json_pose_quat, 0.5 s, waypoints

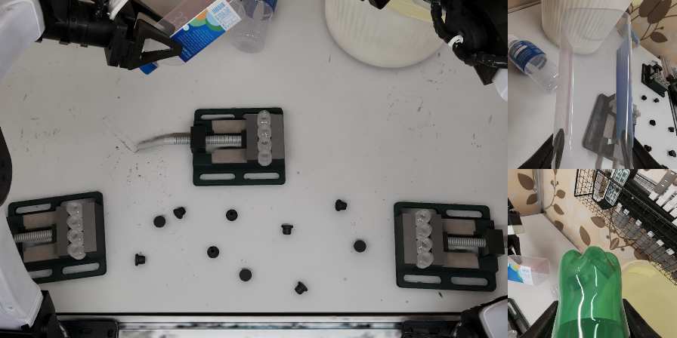R 438 -102 350, 74 55 -38, 67 -69 29, 55. L 421 131 153, 8 -89 -45, -85 -29 43, 52. Camera -34 3 878, 33 1 -94, 0 -100 -1
{"right": {"position": [0.438, -0.102, 0.350], "rotation": [0.091, -0.738, -0.383, -0.548], "gripper": 0.055}, "left": {"position": [0.421, 0.131, 0.153], "rotation": [0.440, 0.751, -0.400, 0.287], "gripper": 0.052}}

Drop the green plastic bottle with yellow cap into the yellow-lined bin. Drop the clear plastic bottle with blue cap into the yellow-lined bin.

{"right": {"position": [0.446, -0.138, 0.401], "rotation": [0.079, -0.621, -0.495, -0.603], "gripper": 0.016}, "left": {"position": [0.407, 0.079, 0.211], "rotation": [0.522, 0.686, -0.382, 0.333], "gripper": 0.012}}
